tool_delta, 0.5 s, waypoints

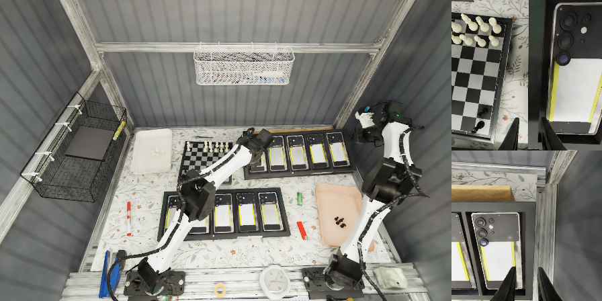R 582 719 655, -4 84 53, 100 -1 8, 26. L 88 780 571, -6 87 49, 100 3 8, 27. Camera 883, 0 78 63, 100 0 0

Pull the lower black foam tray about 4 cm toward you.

R454436470507492479499 L490461443499503499499
